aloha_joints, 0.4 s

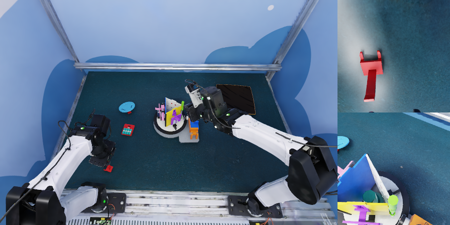R joints 37 86 58 -7 0 0, 365 -47 193, 67 47 -57, 57 -82 0, 31. L joints -6 63 39 -62 1 -80, 161 287 79, 7 -3 -100, 96 -26 7, 30. Camera -123 27 847, 57 2 -82, 2 -100 0
[-0.097, 1.091, 0.673, -1.082, 0.022, -1.395, 0.32, 0.651, 1.500, 1.009, -0.118, 0.006, 0.007, 0.34]

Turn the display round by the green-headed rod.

[-0.094, 1.089, 0.662, -1.148, -0.010, -1.425, 0.33, 0.651, 1.500, 1.009, -0.118, 0.006, 0.007, 0.33]
